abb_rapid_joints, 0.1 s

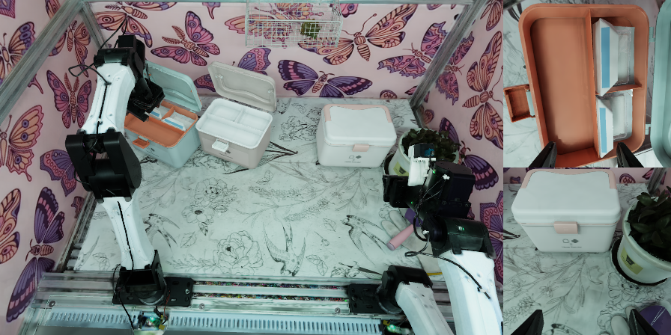R joints -6 34 38 -38 -5 -3, 242 -312 211, 82 0 -57, 1 -100 0, 70. L joints 6 117 122 -75 -2 -54, 459 362 209, 32 8 -94, 83 -50 24, 47. Camera -161 37 842, 56 3 -83, 4 -100 -1
T_ROB_R: MoveAbsJ [-5.9,34.2,37.8,-38.1,-4.8,-3.0], vmax, fine, tool0;
T_ROB_R: g_MoveTo 69.6;
T_ROB_L: MoveAbsJ [5.9,117.4,121.7,-75.1,-2.4,-53.5], vmax, fine, tool0;
T_ROB_L: g_MoveTo 46.7;

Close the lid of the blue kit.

T_ROB_L: MoveAbsJ [8.9,108.3,117.0,-69.0,13.3,-47.0], vmax, fine, tool0;
T_ROB_L: g_MoveTo 46.0;
